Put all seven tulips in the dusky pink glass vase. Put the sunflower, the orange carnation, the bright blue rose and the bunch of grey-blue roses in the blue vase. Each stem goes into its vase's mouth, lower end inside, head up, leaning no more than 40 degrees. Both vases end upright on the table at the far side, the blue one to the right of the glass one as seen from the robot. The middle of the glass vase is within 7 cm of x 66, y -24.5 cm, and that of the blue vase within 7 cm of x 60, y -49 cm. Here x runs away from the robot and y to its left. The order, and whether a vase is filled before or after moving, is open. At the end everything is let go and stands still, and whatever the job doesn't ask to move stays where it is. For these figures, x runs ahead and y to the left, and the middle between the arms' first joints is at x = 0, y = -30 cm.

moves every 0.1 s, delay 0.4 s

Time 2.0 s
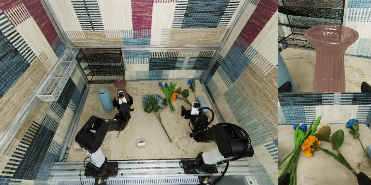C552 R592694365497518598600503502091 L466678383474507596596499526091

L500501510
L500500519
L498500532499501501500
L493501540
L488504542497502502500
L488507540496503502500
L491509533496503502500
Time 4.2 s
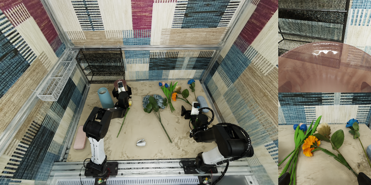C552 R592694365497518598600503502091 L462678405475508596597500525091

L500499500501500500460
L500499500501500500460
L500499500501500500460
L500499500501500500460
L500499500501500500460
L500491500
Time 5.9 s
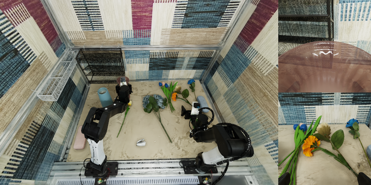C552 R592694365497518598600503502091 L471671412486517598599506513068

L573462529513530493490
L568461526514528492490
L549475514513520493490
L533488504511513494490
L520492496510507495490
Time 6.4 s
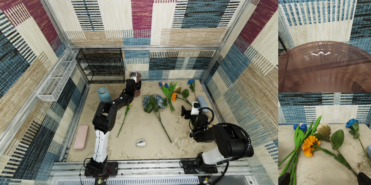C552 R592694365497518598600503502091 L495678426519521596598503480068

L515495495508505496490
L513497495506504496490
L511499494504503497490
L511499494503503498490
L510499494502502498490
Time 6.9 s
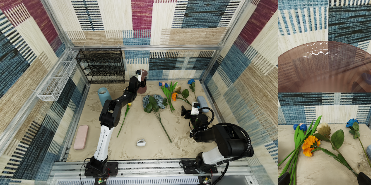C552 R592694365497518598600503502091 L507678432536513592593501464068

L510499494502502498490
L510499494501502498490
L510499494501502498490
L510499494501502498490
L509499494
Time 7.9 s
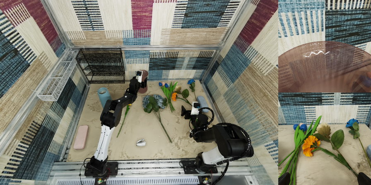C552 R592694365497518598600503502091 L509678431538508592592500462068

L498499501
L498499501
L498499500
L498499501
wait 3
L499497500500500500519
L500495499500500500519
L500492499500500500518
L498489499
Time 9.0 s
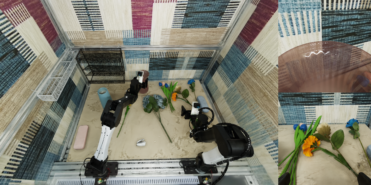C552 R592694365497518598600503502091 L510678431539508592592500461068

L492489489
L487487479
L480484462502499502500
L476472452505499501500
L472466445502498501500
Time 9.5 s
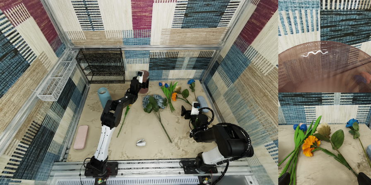C552 R592694365497518598600503502091 L511679430540508591591498460085

L470464443499497503500
L471473453489496506500
L472488462479496510500
L473506470470495513500
L471524470463494516500
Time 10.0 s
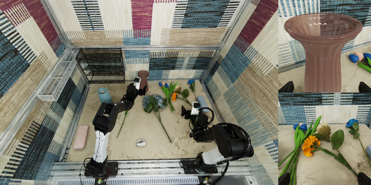C552 R592694365497518598600503502091 L504682412541518590591497459085

L468529470460494517500
L466527466460494518500
L463524461459495518500
L463523457458495519500
L462525453456496519500
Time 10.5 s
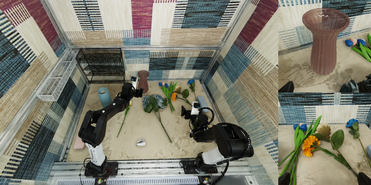C552 R592694365497518598600503502091 L496677398536547581592493462085

L461534451452496521500
L459544445448496522500
L458545440446497522500
L460538440451498520500
L464528443456498518500
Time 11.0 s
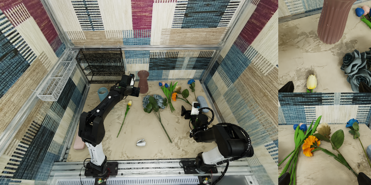C552 R592694365497518598600503502091 L489677390525576559595493469085

L471519453468499514500
L478513463477500510500
L482509470484501508500
L485507479489501506500
L487506485491501506500
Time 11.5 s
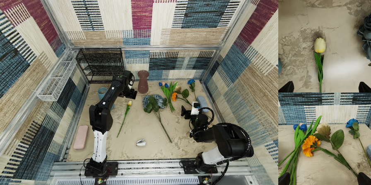C552 R592694365497518598600503502091 L479687378507599515597496477085

L487506487492501505500
L488505488493501505500
L491505491495502504500
L495504494496502503500
L497503496498502503500
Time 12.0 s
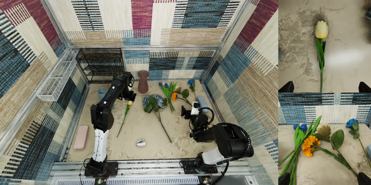C552 R592694365497518598600503502091 L477688373504600506597497477085

L498502499
hold
hold
hold
L502499501
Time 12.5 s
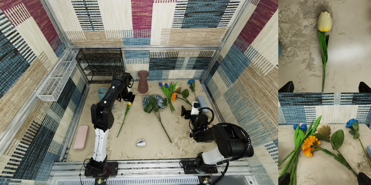C552 R592694365497518598600503502091 L475690371501600501597499477085

L502499501
L502499500
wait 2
L502512505500500499460
L503526509500500499460
L504550515500499499460
L506570519499499500479
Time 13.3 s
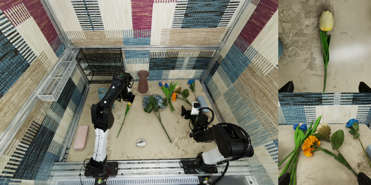C552 R592694365497518598600503502091 L474690371500600501597500476085

L506573519500499499487
L505565517
L504543513504499498500
L503526512504499498500
L502518510504499498500
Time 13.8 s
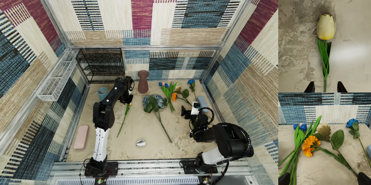C552 R592694365497518598600503502091 L475707374499600498597500476026

L501517505
L500515500
L499511499
L499508500
L499508499
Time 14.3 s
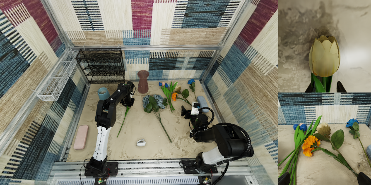C552 R592694365497518598600503502091 L477717377501600501597500476026

L499507498
L499506498
L499503499
hold
hold
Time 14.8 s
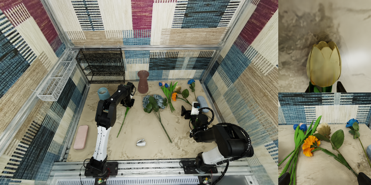C552 R592694365497518598600503502091 L477719377501600502597500476026

hold
hold
hold
hold
L500499499499500500474
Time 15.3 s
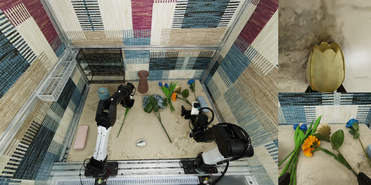C552 R592694365497518598600503502091 L476721377501600501597500477026

L500499499500500500474
L500498500500500500490
L500498501
L501484502505500499500
L501470504510500497500
L503444507518500495496
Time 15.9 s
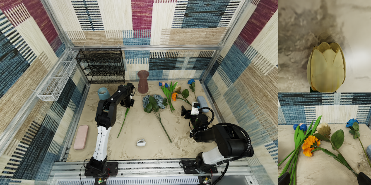C552 R592694365497518598600503502091 L476721377501600501597500477005

L505417510525500493496
L508395516531501491496
L511389516532501490496
L512394512529502490496
L512401509526502491496
L513400509526502490496
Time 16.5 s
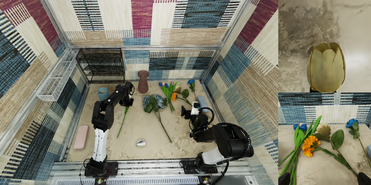C552 R592694365497518598600503502091 L476705378505599515597498477005

L513395506527502490496
L514390504529503490496
L515387503530503489496
L516387503532504488496
L516389503534504487496
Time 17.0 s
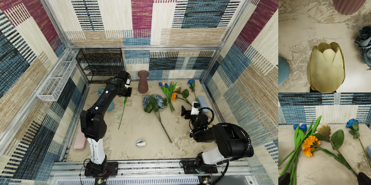C552 R592694365497518598600503502091 L478675382514590541597496476005

L517388504537504486496
L520383507541504485496
L522375510547504483496
L522370511551504481496
L523369514554504480496
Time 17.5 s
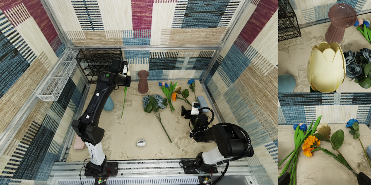C552 R592694365497518598600503502091 L481642386524572565596493473005

L523371516555504480496
L525397526550504482496
L527421535545503483496
L526449537536502487496
L524467532528502490496
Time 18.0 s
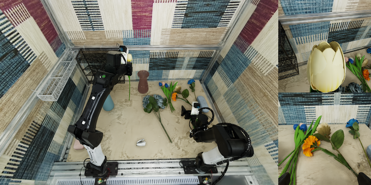C552 R592694365497518598600503502091 L488611393535534588594491466005

L515465512522502492496
L507453494520502493496
L502445484519502493496
L501447482518502494496
L502451482516502495496
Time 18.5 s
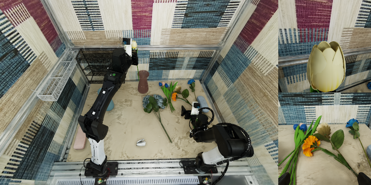C552 R592694365497518598600503502091 L497602410538501593592491463005

L501454482515502495496
L501458483513502496496
L500462484511501496496
L498468486509501497496
L497476489507500498496
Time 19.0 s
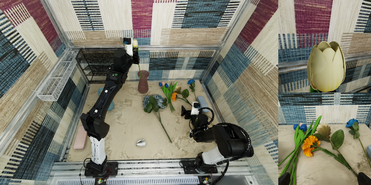C552 R592694365497518598600503502091 L498599412538494592592491462005

L497488495504500499496
hold
L501509505
L501512506497500502496
L502512506497500502496
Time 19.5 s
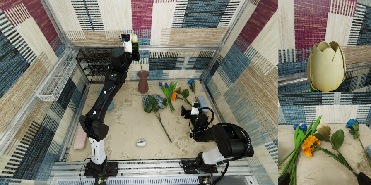C552 R592694365497518598600503502091 L498588407539481590591491459005

L502512506497500502496
L501512506497500502496
L501511506497499501496
L502511505497500501496
L502510505497500501496
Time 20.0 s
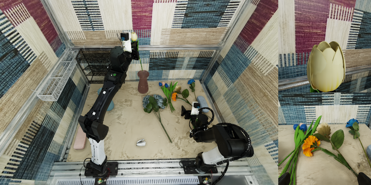C552 R592694365497518598600503502091 L498586406539479590591492459005

L501510505497499501496
L501508505
L501506504
L500504503
hold
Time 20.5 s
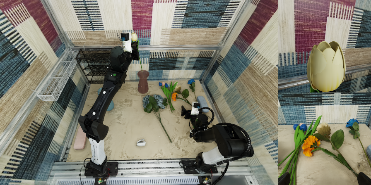C552 R592694365497518598600503502091 L498587406539481590591492459005

L498497499
L499496499
L499496499
L499496499
L499496499
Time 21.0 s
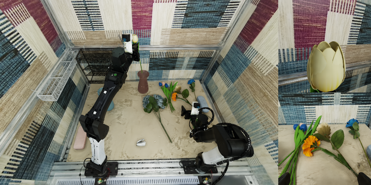C552 R592694365497518598600503502091 L499590408539483590591492459005

L499496499
L499496499
L499497499
L500498499
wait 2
L502503505
L505507511
L509514521500500502496
L513521529
L514530531498500503496
L513536529496500504496
L511539525495500504496
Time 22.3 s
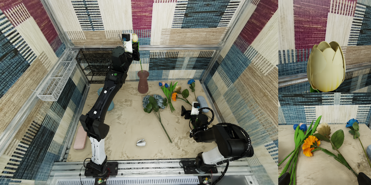C552 R592694365497518598600503502091 L499589409539482590591492459005

L509537521494500503496
L509543520493500503496
L509549521492501503496
L508557521491501503496
L507565522489501502496
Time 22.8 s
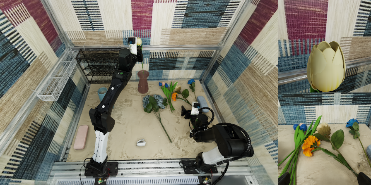C552 R592694365497518598600503502091 L504604421539489591591494460005

L505570521488501500496
L503569520488501497496
L499567518488501495496
L497563517489501493496
L495554514492501493496
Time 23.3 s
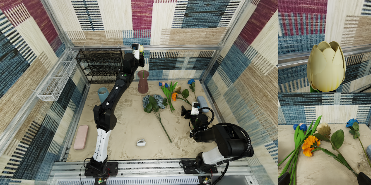C552 R592694365497518598600503502091 L507620427540499592592494460005

L496548510494501494496
L498536506497501495496
L499526503499502496496
L499515502500501496496
L499510502500501497496
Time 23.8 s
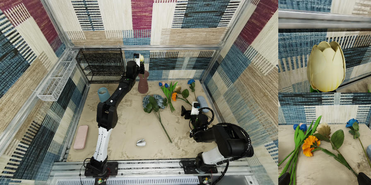C552 R592694365497518598600503502091 L507644432539511591592487462005

L498507502499501497496
L498508502
L498510502
L498510502
L498510502
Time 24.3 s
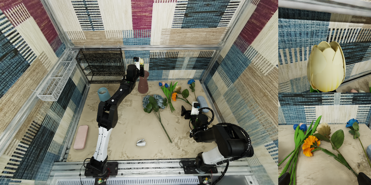C552 R592694365497518598600503502091 L507650433540510591591485462005

L498510501
L499508501
L501504500
hold
L500498499
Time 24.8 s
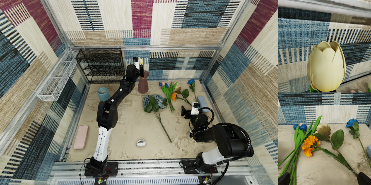C552 R592694365497518598600503502091 L507650433540510591591483462005

L500498499
hold
L500498499
L500497500
L500497500
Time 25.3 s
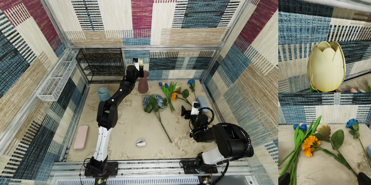C552 R592694365497518598600503502091 L506653434541512591591482462005

L500497499
L500497499
L500497500
R504499503496500500460 L500495499501500500540
R507499506493500500460 L500492499501500500540
R512496510487501500460 L500487499501500500540
R516496513483501500478 L500483498501500500540
R518501514476500500486 L495481488501500500540
R518510512471499500500 L491481478501500500523
R519517510466499501500 L483479460500500500506
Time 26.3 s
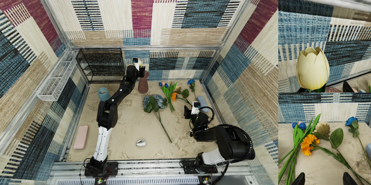C552 R593694366498521598600504501048 L506653434541512591591482462046

R519518507464499501500 L477465447503500499500
R521518507461499502500 L473452440507500498500
R521521505459499502500 L471445439510499497500
R522523503458499502500 L465455438510498498500
R521522499457499503500 L461470437508496500500
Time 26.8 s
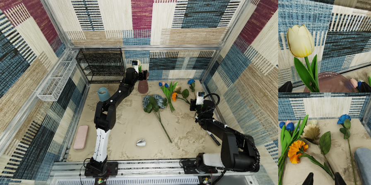C552 R602686376502540592600503496030 L504658427540519590591482463090

R521519497458500503500 L454485437506493502500
R520517493459500503500 L449491438506490503500
R518516488461500503500 L444497440506488504500
R517515485463501502500 L440501443507486505500
R514515481467501502500 L437509449507485506500
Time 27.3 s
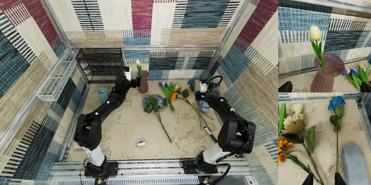C552 R614684388504574567600501493030 L489648399539515591592482464090

R510514478470501502500 L436518455506484507500
R504514474477500503500 L436528463506483507500
R501513474482500503500 L436535469506483508500
R499512475487500503500 L437539474506483508500
R500508482490500502500 L438538478507483509500
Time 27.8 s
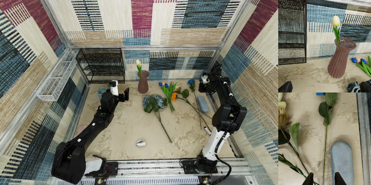C552 R622684394505591541600499491030 L466654375523514596597487478090

R500507486493500502500 L449526482508486508500
R501506488494500501500 L460515487509489507500
R500506490495500501500 L478501494508494506500
R500505493496499501500 L491492498507498504500
R499504496497499501500 L499488501506500503500
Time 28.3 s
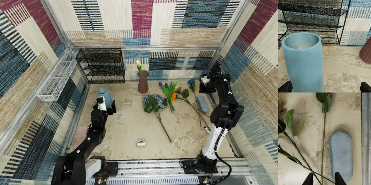C552 R622685390503595532600499491030 L442674365501515599600494500090

R499503498 L500492500504501503500
L500497500502501502500
R500498501
R500498502 L499502500
R500498502 L499503499
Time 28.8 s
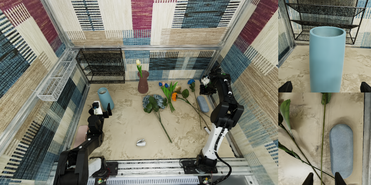C552 R622687387502597526600500492030 L434676363493508599600497507090

R500498502 L499502499
R500498502 L500502500
R500498501
hold
hold
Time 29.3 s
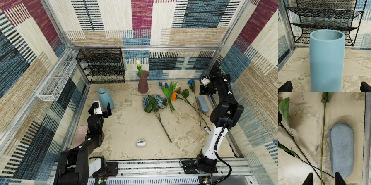C552 R622687387502597526600500492030 L434676363494507600600499507090

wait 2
L500500510
L499499521
L498497536
L498486547504499501500
L498481549506499501500
L498482547506499501500
L498484539505499501500
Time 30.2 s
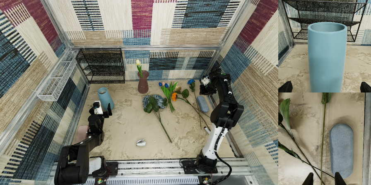C552 R622687387502596526600500492030 L434680365494512599600499506090

L499486533504499500500
L500487520503499500500
L501489511
L501492505
L501493505
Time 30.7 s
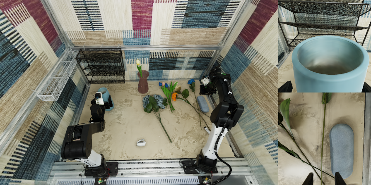C552 R622687387502596526600500492030 L432679384494510599600499507090

L501493505
L502494504
L502498502
hold
L499502500
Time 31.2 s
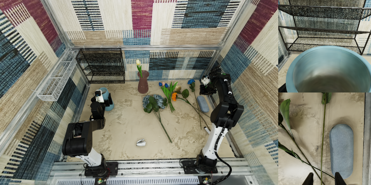C552 R622687387502596526600500492030 L432677386493509599600499507090

hold
hold
hold
hold
L500499500501501500460
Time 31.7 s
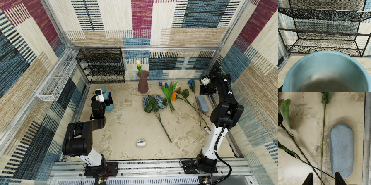C552 R622687387502596527600500492030 L432676387493508599600499507090

L500499500501500500460
L500499500501500500460
L501500500501500500460
L499500500501500500460
L500492500
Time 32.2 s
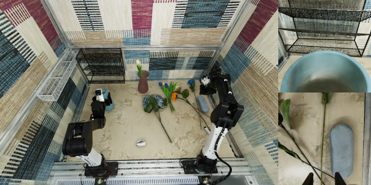C552 R622687387502596527600500492030 L432676387493508599600499507077

L500485500
L502469500
L502453499
L526455496502507500490
L549456495506512500490
L569461496510517500490
